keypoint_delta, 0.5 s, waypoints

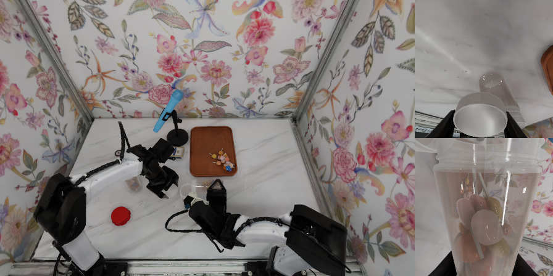R 43 752 392, 9 27 96, -7 -96 28, 54. L -138 787 399, 30 96 1, 56 -18 81, 55. Camera 894, 0 76 64, 100 0 0

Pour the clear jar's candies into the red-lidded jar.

R486477510511478506480523495 L501514502484507483502497506
